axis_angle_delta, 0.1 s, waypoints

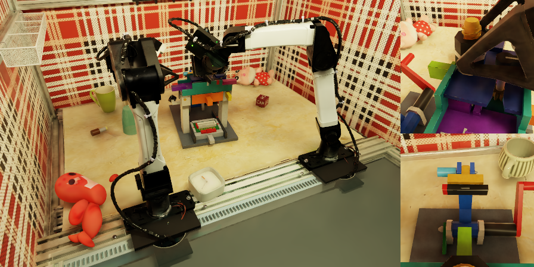R 348 18 264, 86 -12 -50, -13 -99 2, 59. L 344 140 263, 12 -97 -22, -99 -12 -1, 50. Camera -517 394 640, 75 -32 -58, -39 -92 0

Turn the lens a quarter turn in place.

right position: -2.4 0.4 1.7; rotation: 0.63 -0.76 -0.14 1.3; gripper: 6.0
left position: 0.0 0.0 0.0; rotation: -0.72 -0.35 -0.60 0.4; gripper: 5.0
